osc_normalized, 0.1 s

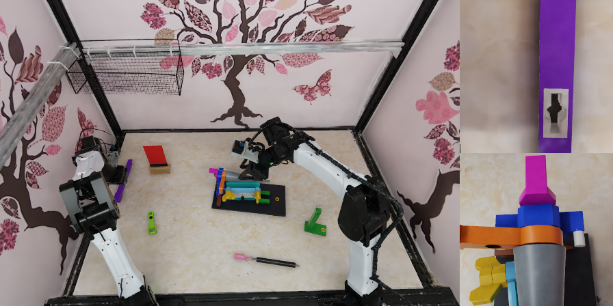R 385 8 175, 8 69 -72, 99 -15 -4, 44. L 451 499 41, 28 1 -96, -4 -100 -3, 54. Camera -126 64 894, 64 -1 -77, -3 -100 0

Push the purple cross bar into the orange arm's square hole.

[0.000, 0.000, 0.000, 0.000, 0.000, 0.000, 0.02, 0.000, 0.000, 0.000, 0.000, -0.005, 0.000, -0.22]
